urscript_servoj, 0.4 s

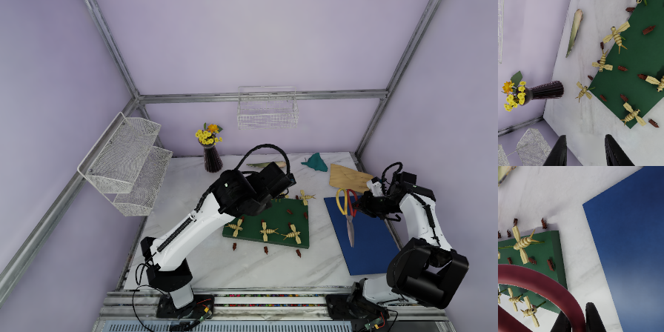R joints -26 85 70 -63 -34 -1, 305 -346 163, 40 42 -82, -25 -81 -54, 10. L joints -60 101 129 -90 -36 20, 266 44 356, 70 -5 -72, -68 -36 -64, 34. Camera -103 47 884, 66 3 -75, 0 -100 -3
servoj([-0.4573, 1.4776, 1.2265, -1.1036, -0.5878, -0.0159]) # right
rq_move(229) # right
servoj([-1.0431, 1.7630, 2.2594, -1.5733, -0.6306, 0.3408]) # left
rq_move(164) # left

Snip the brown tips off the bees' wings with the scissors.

servoj([-0.5063, 1.6292, 1.2851, -1.2064, -0.3955, -0.3580]) # right
rq_move(255) # right
servoj([-1.0431, 1.7653, 2.2594, -1.5733, -0.6306, 0.3408]) # left
